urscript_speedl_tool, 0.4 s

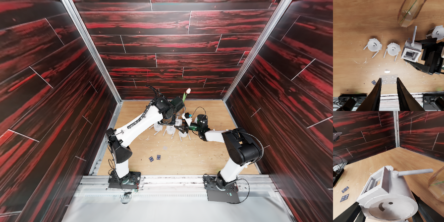R 85 663 406, -91 22 34, 38 21 90, 72. L -1 556 353, 1 94 33, 100 1 -5, 32. Camera 795, 0 78 63, 100 1 0

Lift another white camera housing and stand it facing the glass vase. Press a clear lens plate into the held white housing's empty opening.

speedl(in_tool([-0.005, -0.051, 0.081, 0.35, 0.08, 0.12]), a=5) # right
rq_move(172) # right
speedl(in_tool([0.001, 0.000, 0.000, 0.00, 0.00, 0.00]), a=5) # left
rq_move(197) # left
